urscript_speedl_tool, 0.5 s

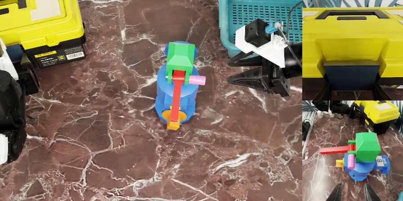R 144 593 321, -84 54 10, 12 0 99, 35. L -334 740 429, -24 31 92, 97 0 25, 60. Camera 857, -1 91 41, 100 1 0

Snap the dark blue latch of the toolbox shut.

speedl(in_tool([0.000, 0.000, 0.000, 0.00, 0.00, 0.00]), a=5) # right
rq_move(156) # right
speedl(in_tool([0.000, 0.000, 0.014, 0.00, 0.36, 0.00]), a=5) # left
rq_move(108) # left
